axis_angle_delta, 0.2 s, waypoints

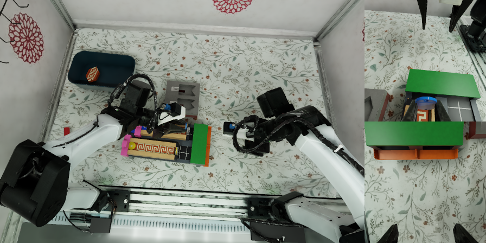R 210 -163 132, 3 33 -94, 100 -7 0, 67. L 244 37 135, -4 -90 -43, -100 1 8, 21. Camera 25 37 800, 34 0 -94, 5 -100 2

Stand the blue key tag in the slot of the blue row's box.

right position: 0.0 0.0 -0.1; rotation: -0.66 0.74 0.12 0.3; gripper: 6.6
left position: 0.1 -0.8 -0.2; rotation: -0.58 -0.67 -0.46 5.7; gripper: 0.5
